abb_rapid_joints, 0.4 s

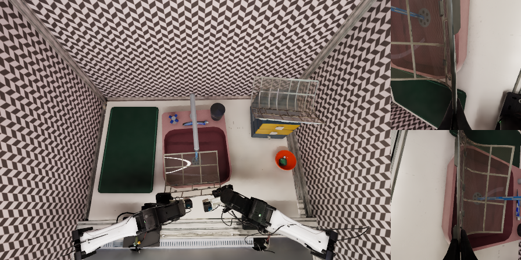R joints 63 58 54 -47 3 -44, 136 -57 204, 32 54 -78, 88 13 46, 1. L joints -73 58 58 -74 -22 18, 120 147 184, 42 -12 -90, -91 -8 -41, 1. Camera 89 27 1150, 35 0 -94, -1 -100 0
T_ROB_R: MoveAbsJ [63.4,57.8,54.2,-47.1,3.1,-43.7], vmax, fine, tool0;
T_ROB_R: g_MoveTo 0.6;
T_ROB_L: MoveAbsJ [-72.6,57.8,57.5,-74.1,-22.1,17.8], vmax, fine, tool0;
T_ROB_L: g_MoveTo 0.5;

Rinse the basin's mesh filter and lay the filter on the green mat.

T_ROB_R: MoveAbsJ [54.1,47.0,49.0,-52.5,-1.1,-50.7], vmax, fine, tool0;
T_ROB_R: g_MoveTo 0.0;
T_ROB_L: MoveAbsJ [-75.2,69.6,63.1,-68.5,-23.1,16.6], vmax, fine, tool0;
T_ROB_L: g_MoveTo 0.0;
